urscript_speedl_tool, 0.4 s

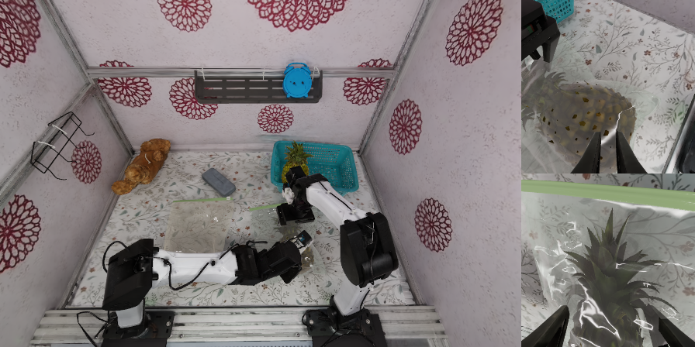R 107 789 437, -19 98 5, 96 17 23, 75. L 113 756 294, 60 67 43, 58 0 -81, 15. Camera 883, 0 76 64, 100 0 0

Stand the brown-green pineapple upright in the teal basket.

speedl(in_tool([0.002, 0.000, 0.086, 0.00, 0.00, 0.00]), a=5) # right
rq_move(51) # right
speedl(in_tool([-0.011, 0.000, 0.004, 0.01, -0.02, 0.00]), a=5) # left
rq_move(212) # left
